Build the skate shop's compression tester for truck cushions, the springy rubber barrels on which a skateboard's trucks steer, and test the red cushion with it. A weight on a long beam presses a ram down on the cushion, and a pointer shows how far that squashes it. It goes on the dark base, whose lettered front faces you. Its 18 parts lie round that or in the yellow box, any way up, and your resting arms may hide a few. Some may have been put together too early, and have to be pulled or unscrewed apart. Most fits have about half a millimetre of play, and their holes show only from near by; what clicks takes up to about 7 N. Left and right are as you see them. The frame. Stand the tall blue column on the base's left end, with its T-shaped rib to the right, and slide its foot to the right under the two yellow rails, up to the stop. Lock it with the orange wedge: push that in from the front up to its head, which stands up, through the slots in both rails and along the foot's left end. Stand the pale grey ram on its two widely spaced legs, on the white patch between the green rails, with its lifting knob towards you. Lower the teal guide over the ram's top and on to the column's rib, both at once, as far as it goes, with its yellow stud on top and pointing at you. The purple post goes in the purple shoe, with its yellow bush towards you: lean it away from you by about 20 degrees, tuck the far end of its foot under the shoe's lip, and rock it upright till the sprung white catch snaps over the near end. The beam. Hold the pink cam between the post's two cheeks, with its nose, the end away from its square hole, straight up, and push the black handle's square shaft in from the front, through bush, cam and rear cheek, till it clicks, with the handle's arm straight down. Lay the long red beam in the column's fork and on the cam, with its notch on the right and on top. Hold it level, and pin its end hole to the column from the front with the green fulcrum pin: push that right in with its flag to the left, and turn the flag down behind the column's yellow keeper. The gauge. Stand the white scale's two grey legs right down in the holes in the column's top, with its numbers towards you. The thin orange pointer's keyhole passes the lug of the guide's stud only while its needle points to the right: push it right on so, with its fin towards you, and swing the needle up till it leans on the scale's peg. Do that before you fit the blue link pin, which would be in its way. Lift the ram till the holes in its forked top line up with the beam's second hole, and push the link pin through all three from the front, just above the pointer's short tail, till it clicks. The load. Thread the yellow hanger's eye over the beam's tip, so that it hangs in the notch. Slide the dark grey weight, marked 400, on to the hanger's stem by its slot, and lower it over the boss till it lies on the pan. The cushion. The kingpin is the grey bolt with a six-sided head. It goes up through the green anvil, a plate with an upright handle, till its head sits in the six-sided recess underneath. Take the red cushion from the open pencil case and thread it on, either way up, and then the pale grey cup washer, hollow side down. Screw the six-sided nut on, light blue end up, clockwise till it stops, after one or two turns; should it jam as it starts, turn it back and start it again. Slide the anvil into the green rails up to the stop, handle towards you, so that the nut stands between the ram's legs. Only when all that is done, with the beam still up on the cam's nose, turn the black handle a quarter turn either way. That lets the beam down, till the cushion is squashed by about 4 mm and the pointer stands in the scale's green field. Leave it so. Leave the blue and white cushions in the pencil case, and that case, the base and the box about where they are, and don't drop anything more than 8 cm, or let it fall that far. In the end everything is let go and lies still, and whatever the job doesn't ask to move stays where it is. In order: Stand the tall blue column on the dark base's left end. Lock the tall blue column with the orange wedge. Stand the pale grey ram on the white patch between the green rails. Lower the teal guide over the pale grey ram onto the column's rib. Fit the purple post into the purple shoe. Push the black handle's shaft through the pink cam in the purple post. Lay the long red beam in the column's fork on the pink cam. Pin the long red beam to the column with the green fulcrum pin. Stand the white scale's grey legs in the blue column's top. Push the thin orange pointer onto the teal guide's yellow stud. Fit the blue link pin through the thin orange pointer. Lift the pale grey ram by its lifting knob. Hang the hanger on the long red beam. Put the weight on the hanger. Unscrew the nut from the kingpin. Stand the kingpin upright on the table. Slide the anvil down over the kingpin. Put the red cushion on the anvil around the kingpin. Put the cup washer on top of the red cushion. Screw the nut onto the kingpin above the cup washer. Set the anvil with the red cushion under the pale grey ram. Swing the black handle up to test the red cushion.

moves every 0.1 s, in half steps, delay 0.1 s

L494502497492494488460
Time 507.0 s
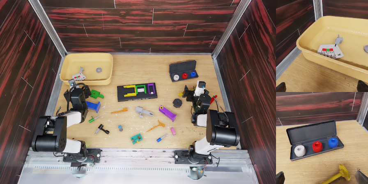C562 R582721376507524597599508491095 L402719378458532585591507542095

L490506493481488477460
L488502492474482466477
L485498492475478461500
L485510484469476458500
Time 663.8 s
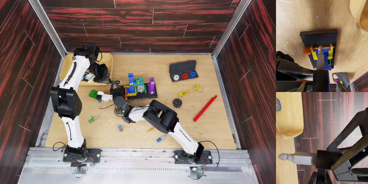C562 R461711382476494597505400495011 L455708380540592501499500600040

hold
hold
hold
hold
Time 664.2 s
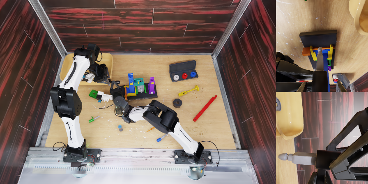C562 R461711382476494597505400495011 L455708380540592501499499600040

L500498500500500500460
L500496500500500500460
L501496501501500499481
L501496501501500499482
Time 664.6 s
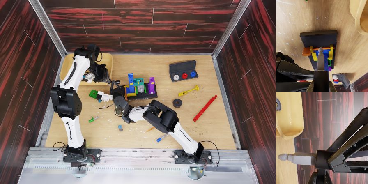C562 R461711382476494597505400495011 L455709380539592501499500600019

L501496501501502499482
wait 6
R500502500500500500514
R500502500500500500514
R500502500500500500512
hold
hold
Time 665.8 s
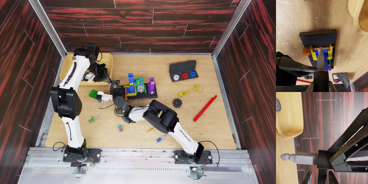C562 R461711382475494597505400495024 L455708381540592501500499600019

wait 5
R503502489
R505504479
R507504472
R506494480
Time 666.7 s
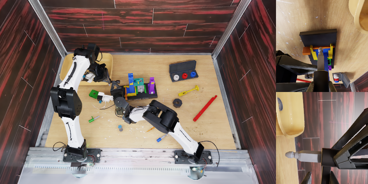C562 R461712382475494597505400495024 L455708380540592501500499600019

R505496479
R507494478 L500502506
R507496475 L500500506
R505494473 L500502506
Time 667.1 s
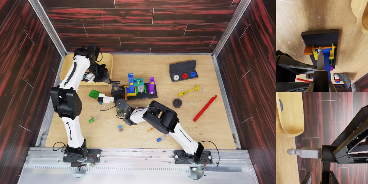C562 R462712379474493596506400495024 L455708380540592500500500600019

R505494473 L500502503
R505490479
R505480487
R505472493
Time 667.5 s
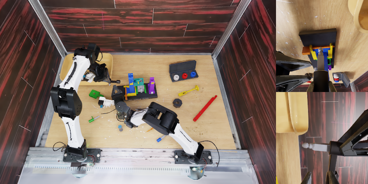C562 R462715376474496596503400496024 L455708381540592501500498600019

R506470495
R503474494
R500486494
hold
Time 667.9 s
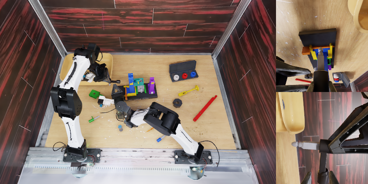C562 R463712376475494597505400495024 L455708381540592501500498600019

R500508500
R501508501
R500506500
R501506501
R499506501
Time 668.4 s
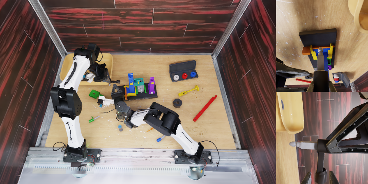C562 R463711375476494597505400495024 L455708381540592501500499600019

R499504501
R499504501
R499504501
R499504501
R499504501
R499504501
R499504501
R499504501
R499504501
R499504501
R499504501
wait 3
R523508484487508507512 L494484500
R548516467477514513512 L487472501500498500490
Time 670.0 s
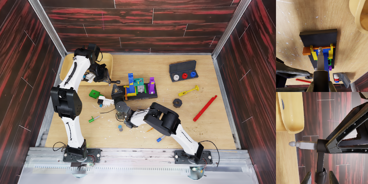C562 R463712375476494597505400496027 L455708380540592501500499600019

R548512464478514515506 L489470502
R557494456478518523500 L490478507
R564484452476524530500 L493490504
R558490460478520526500 L496494504
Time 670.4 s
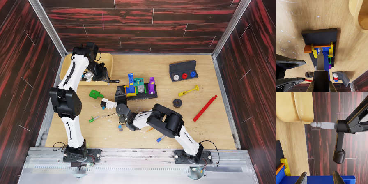C562 R469716370482505598509401507036 L454706380540592500499500600019

R564494457475524526500 L495494507
R571504451471526527500 L497492508
R564508457475522520500 L497494508
R569506450474522522500 L500496506
